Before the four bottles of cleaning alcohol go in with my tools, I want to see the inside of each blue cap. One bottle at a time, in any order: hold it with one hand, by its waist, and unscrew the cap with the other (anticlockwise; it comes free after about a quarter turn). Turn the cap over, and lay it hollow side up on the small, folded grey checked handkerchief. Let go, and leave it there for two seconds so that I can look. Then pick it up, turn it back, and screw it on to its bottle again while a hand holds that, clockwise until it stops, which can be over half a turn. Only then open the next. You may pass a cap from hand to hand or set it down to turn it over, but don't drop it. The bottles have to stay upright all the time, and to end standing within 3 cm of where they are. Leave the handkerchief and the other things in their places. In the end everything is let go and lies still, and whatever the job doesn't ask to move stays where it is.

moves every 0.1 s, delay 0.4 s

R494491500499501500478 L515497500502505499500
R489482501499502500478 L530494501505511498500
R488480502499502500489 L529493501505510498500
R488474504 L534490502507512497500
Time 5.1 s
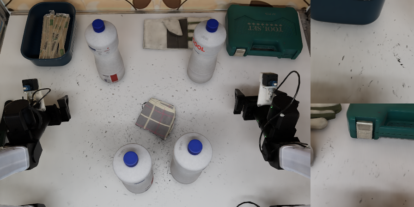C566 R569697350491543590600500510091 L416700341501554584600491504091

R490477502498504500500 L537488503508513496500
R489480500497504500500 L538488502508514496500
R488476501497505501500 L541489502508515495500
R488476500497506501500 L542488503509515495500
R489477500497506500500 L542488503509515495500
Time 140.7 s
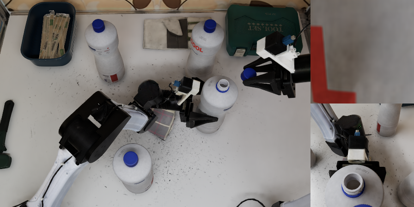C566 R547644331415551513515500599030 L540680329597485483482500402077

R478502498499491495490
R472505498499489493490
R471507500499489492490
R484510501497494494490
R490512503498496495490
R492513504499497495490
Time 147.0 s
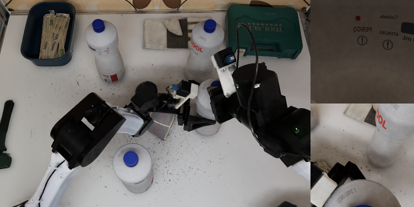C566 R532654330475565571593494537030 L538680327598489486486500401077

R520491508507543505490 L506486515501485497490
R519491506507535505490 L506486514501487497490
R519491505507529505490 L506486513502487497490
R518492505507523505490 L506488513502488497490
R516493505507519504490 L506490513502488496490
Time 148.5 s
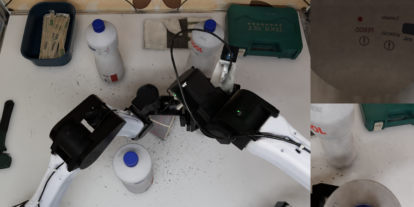C566 R535654331522564574597495475030 L539680328599489495495497400077

R508503506503508501490 L501503513502491497490
R508503506503508501490 L501503513502491497490
R507503506503508501490 L501503513502491497490
R507503506503507501490 L501503513502492498490
R507503506503507501490 L501503512502493499490
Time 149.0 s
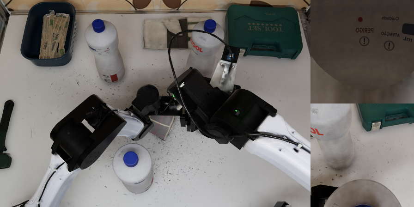C566 R535654331524563574596496473030 L539680328599488495495498400077

R507503506503507502490 L501503512502493500490
R507503506503507502490 L501503512502493500490
R507503506503507502490 L501503512502493501490
R506503506503507502490 L501503512502494501490
R506503506503507502490 L501503512502494501490
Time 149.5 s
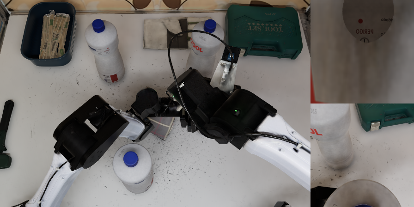C566 R536654331524563574596495473030 L539680328599485497497498400077

R506503506503507502490 L501503512502494501490
R506503506503507502490 L501503512502494501515
R506503506503507502490 L501503512502494501515
R506503506502506501490 L501503512501494501512
R504503505502504501490 L498501504
R503503505501503501490 L497500504
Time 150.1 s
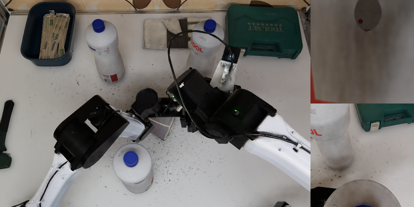C566 R536654331525563574596496472030 L539680329599485498497499400079

R503503505 L497500503497501501500
R503503505 L493499501497501502500
R503503505 L489498498497501502500
R503503505 L480498498498501503500
R503503505 L471498498498501504500
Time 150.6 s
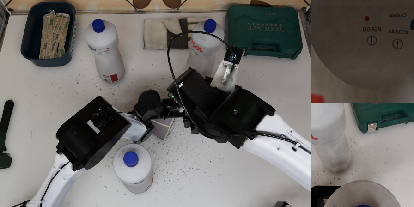C566 R537654331526562574595497469030 L541681330599485503503502400091

R503503505 L461494498500502504500
R502503504 L458489498501503503500
R502503503 L460485497502503502500
R502498502 L466482493503505501500
R502493502 L476480484504508500500
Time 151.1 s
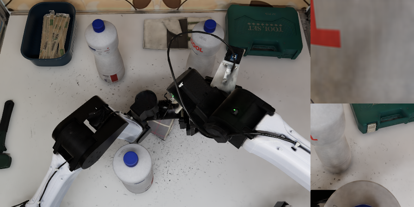C566 R537654332527562574595498468030 L535684330599491505505498400091

R502489502 L486478474505512499500
R502487501 L491478471506513498500
R502485500 L493479469506514498500
R503482499 L492479471505513497500
R503480499 L493478472505513497500
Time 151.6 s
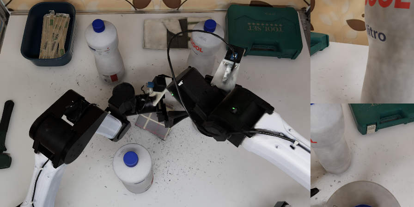C566 R537654333528562574594497467030 L520686338599498516515495401091

R503478498 L493478471505514497500
R503476497 L494477471506514497500
R504476497 L497477471506514497500
R504476497503498500490 L500478471506514496500
R504477497503498500490 L502478471505514496500
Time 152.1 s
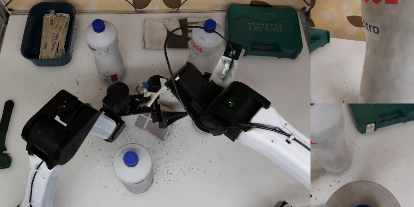C566 R536654333529563572594497465030 L517686337599500515515495401091

R504476497503498500490 L502479471505513496500
R504476497503498500490 L502479471505513496500
R505477497503498500490 L502479471505513496500
R503478498504498501490 L503479474505512496500
R501479501506499503490 L502484480504510496500
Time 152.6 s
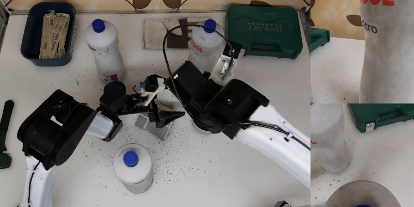C566 R536654333529564571594496465030 L515686337599501514514495401091

R499481501506500504490 L502492484502508498500
R499484501506500504490 L502499489500506499500
R500489501505500503490 L501502494499503500500
R500495502503501501490 L501502498
R499499503 L500503500
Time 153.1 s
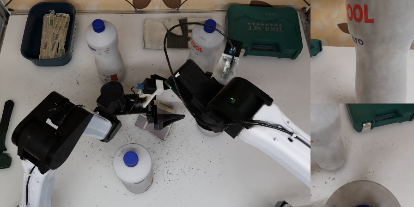C566 R537651332529564571594494467030 L515680332600496506507501400091

R499501503 L500503501
R499501503 L500503502
R499502503 L500503502
R499502502 L500503502
R499503502 L500503502
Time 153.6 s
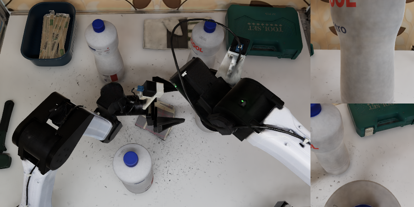C566 R538648332527563573594497467030 L516680330600496503503501400091

R499503501 L500502501
R499504501 L500502501
R499503500 L500502501
R500502500 L500502501
L500502501
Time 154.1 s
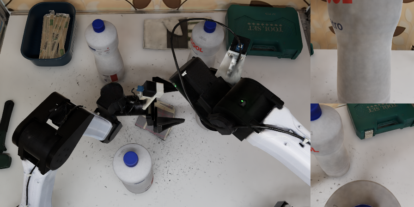C566 R538648333528562574594497466030 L516680330600496503503500400091

L500502501
R500498500500491500490 L500502501
R499494500500483500490 L500502501
R498491499499476500490 L500502501
R497485497499471502490 L500502500
R494486493500476502490
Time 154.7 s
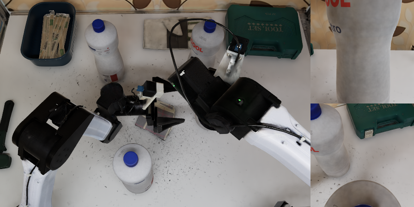C566 R537648333528561574594497467030 L516680330600496503503500400091

R490492490500481503490
R488497482499486503490
R487501474499488504490
R486500463499489504490
R488499454499491504490
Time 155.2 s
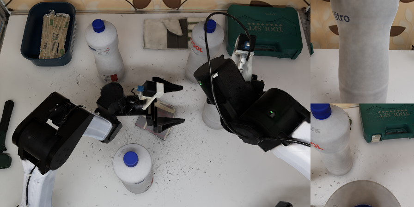C566 R541645332515561578599494485030 L516680330600496503503500400091

R493499464499494504490
R494501465499497503490
R493502464
R494502470499499501490
R490502468498499502490
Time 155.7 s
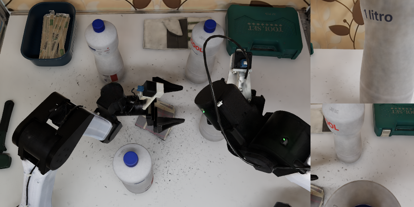C566 R536644320504561579600496498030 L516680330600496503503500400091

R488499468499500502490
R490497474
R484498474
R484499476500502500490
R488499480
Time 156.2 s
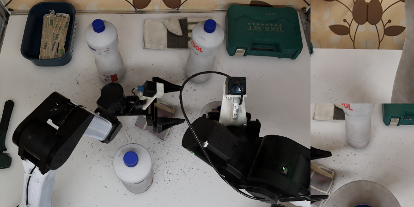C566 R532645309501562579600496501030 L516680330600496503503500400091

R488500481500501499490
R492499485
R496498488501501497490
R498499491501501496490
R500499492501501496490
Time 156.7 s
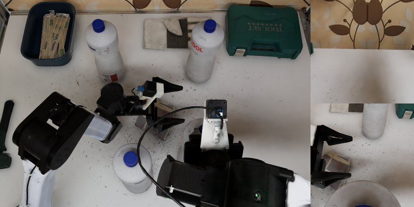C566 R522645299497562578600499504030 L516680330600496503503500400091

R503501495501500495490
R505505497501500495490
R508505499501500495490
R509508499501500494490
R509510499501500494490
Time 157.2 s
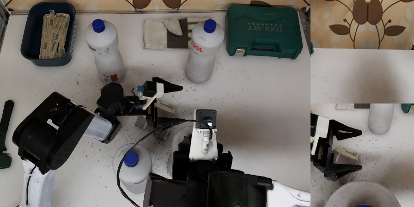C566 R517645295496562578600502503030 L516680330600496503503500400091

R509511499501500494490
R509510499501500495490
R509509499501500495490
R510506499501499496490
R510503498501499496490
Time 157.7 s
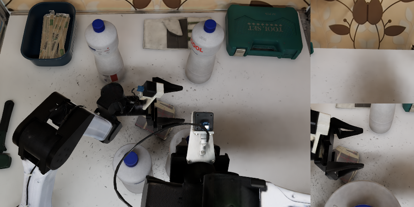C566 R517648294497562578600501503030 L516680330600496503503500400091

R511501498501499496490
R511499498501499495490
R512499498501499495490
R512499498501499495490
R511499499501499495490
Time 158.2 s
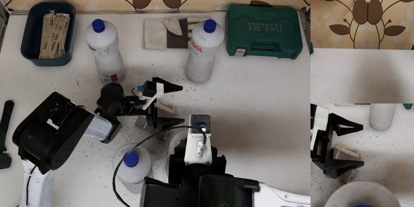C566 R516650294497562578600501503030 L516680330600496503503500400091

R509500499501500495490
R506500500501500496490
R503501500
hold
hold
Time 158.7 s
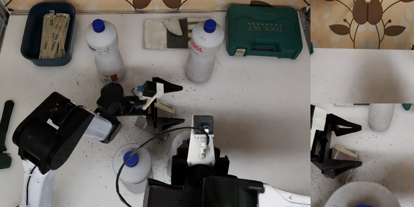C566 R518650294498562579600499503030 L516680330600496503503500400091

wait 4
R499503499498500501490
R499505499497500501490
R499508499497500501490
R498510499497500502490
R499511499497500502490
R499511499497500502490
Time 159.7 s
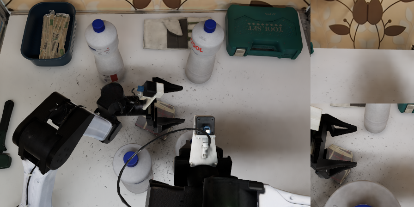C566 R519650294499561579600497503030 L516680330600496503503500400091

R499507499498500503490
R499506499498500503490
R499506499498500503490
R499505499497500502490
R498505499497500502490
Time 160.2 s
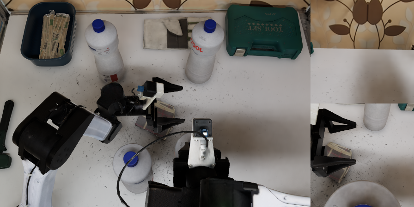C566 R519654294500561579600496503030 L516680330600496503503500400091

R498504499497500502490
R498504499497500502490
R498504499497500502490
R497504499497500502490
R497504498497500502490
